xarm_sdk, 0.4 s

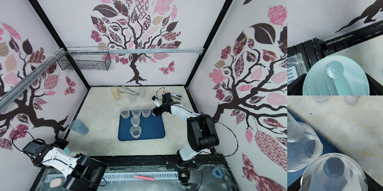R 376 -177 89, 42 40 -81, 67 -74 -1, 82. L 71 504 100, 21 53 -82, 93 -37 0, 89. Camera -61 -59 800, 64 -1 -77, -2 -100 0
right.set_servo_cartesian([376.0, -176.9, 88.6, -179.2, -35.6, 41.8])
right.set_gripper_position(771)
left.set_servo_cartesian([70.9, 503.9, 100.1, 180.0, -34.6, 68.2])
left.set_gripper_position(839)

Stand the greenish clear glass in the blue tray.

right.set_servo_cartesian([375.8, -179.1, 78.0, -179.2, -34.1, 41.3])
right.set_gripper_position(850)
left.set_servo_cartesian([72.2, 504.9, 99.0, 180.0, -34.7, 68.2])
left.set_gripper_position(506)
